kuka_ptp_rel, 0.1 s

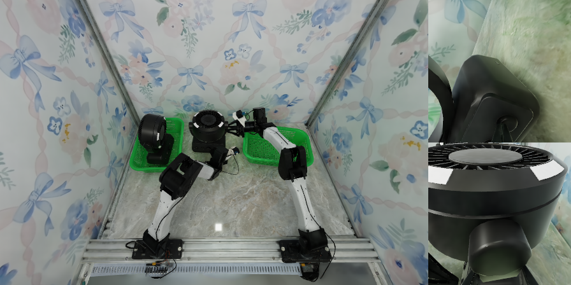R joints 14 154 137 -17 -66 -33, 573 -7 151, 11 97 -23, 99 -11 1, 35. L joints -36 128 68 32 -25 51, 495 38 49, 89 -13 -44, -45 -41 -80, 0. Camera -114 76 882, 63 0 -78, 0 -100 0

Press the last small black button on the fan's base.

R: GRIP(0.0)
L: PTP_REL {A1 0.19, A2 0.91, A3 0.85, A4 0.05, A5 0.22, A6 0.11}
